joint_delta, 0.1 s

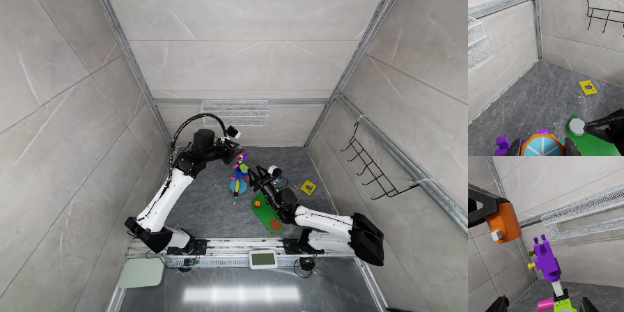R joints 55 68 31 54 22 14, 267 -37 348, 82 51 27, 57 -75 -33, 60. L joints -30 81 99 -39 25 13, 315 39 447, 51 -80 -33, -85 -53 -5, 33. Camera -122 65 910, 65 -1 -76, -1 -100 0

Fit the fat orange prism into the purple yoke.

R500501499499498500501 L483510484581429451467
